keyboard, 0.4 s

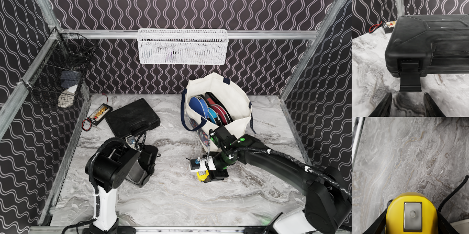R 122 778 332, -47 88 -5, -19 -4 98, 57. L -207 861 494, -53 33 78, 83 4 55, 45. Camera 888, 1 78 62, 100 -1 0

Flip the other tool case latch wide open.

R> a74 f33 w1 k2 q12 j5 x17 L> d54 r20 w16 k14 q1 l13
